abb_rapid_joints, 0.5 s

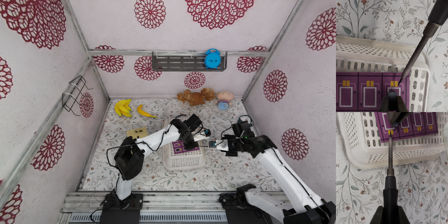R joints 16 61 57 -60 -13 -72, 226 -201 179, 37 33 -87, 92 -4 38, 15. L joints -51 110 94 -51 11 25, 256 -71 140, 9 -42 -90, -98 -19 -1, 9. Camera -126 81 886, 64 -1 -77, -1 -100 1
T_ROB_R: MoveAbsJ [15.5,60.7,56.8,-60.1,-13.3,-72.2], vmax, fine, tool0;
T_ROB_R: g_MoveTo 15.1;
T_ROB_L: MoveAbsJ [-51.5,109.8,94.0,-51.1,11.1,24.7], vmax, fine, tool0;
T_ROB_L: g_MoveTo 9.3;

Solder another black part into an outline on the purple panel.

T_ROB_R: MoveAbsJ [16.2,61.5,55.8,-58.3,-12.9,-71.2], vmax, fine, tool0;
T_ROB_R: g_MoveTo 0.0;
T_ROB_L: MoveAbsJ [-51.3,109.9,91.8,-50.0,11.3,25.0], vmax, fine, tool0;
T_ROB_L: g_MoveTo 5.3;
